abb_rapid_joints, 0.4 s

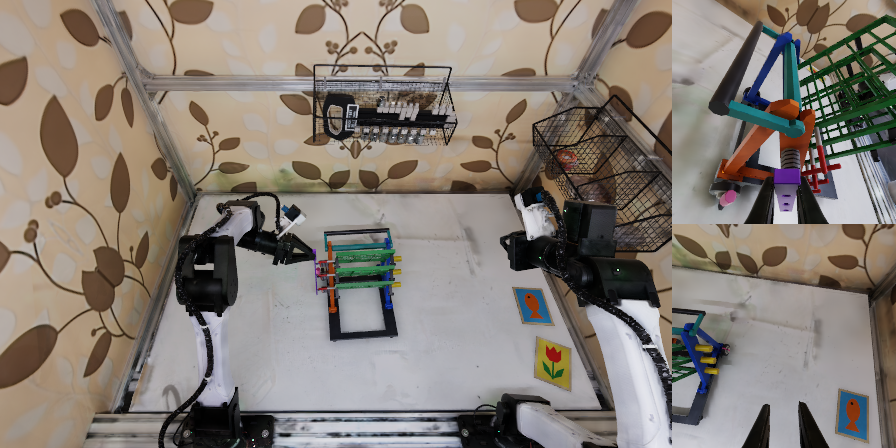R joints -4 61 76 -55 -10 -10, 299 -293 320, 76 14 -64, 18 -98 0, 19. L joints -3 128 99 -78 72 75, 385 133 145, -12 -95 -30, -85 -6 52, 15. Camera -130 63 898, 63 0 -77, 0 -100 0
T_ROB_R: MoveAbsJ [-4.0,61.5,76.5,-55.4,-10.4,-9.6], vmax, fine, tool0;
T_ROB_R: g_MoveTo 18.9;
T_ROB_L: MoveAbsJ [-2.5,128.4,99.4,-78.5,71.9,74.5], vmax, fine, tool0;
T_ROB_L: g_MoveTo 15.0;

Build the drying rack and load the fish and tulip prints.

T_ROB_R: g_MoveTo 19.1;
T_ROB_L: MoveAbsJ [-2.5,127.0,98.7,-77.9,71.8,73.4], vmax, fine, tool0;
T_ROB_L: g_MoveTo 0.0;
